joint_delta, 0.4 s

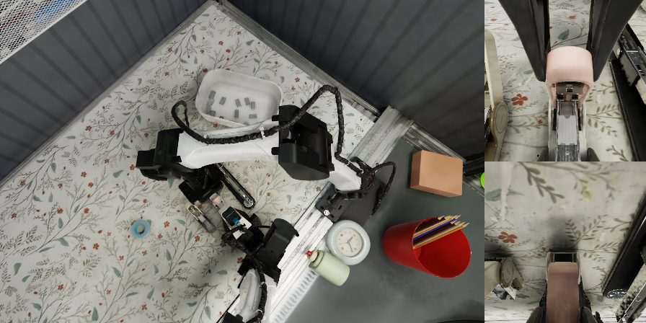R joints 39 128 105 -82 -15 44, 264 -37 63, -36 6 -93, -13 -99 -1, 22. L joints -79 117 46 16 -61 -51, 214 -31 12, 91 -11 -40, -12 -99 0, 27. Camera 139 -8 760, 18 -21 -96, -76 -65 0

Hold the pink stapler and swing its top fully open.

R489495508570578503498 L498507497479522498494
